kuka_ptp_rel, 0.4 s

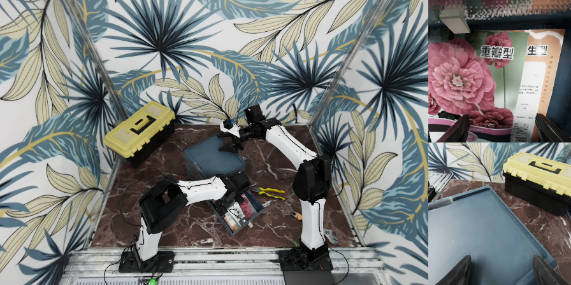R joints 22 122 113 -46 -55 -54, 417 18 236, -3 89 -45, 100 6 5, 71. L joints -57 111 74 -43 3 89, 202 -23 30, 3 -16 -99, -57 81 -14, 72. Camera -114 62 894, 63 -2 -78, -1 -100 1

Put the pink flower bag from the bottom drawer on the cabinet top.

R: GRIP(71.5)
L: PTP_REL {A1 0.16, A2 -0.21, A3 -0.22, A4 0.22, A5 0.36, A6 0.12}
L: GRIP(72.1)
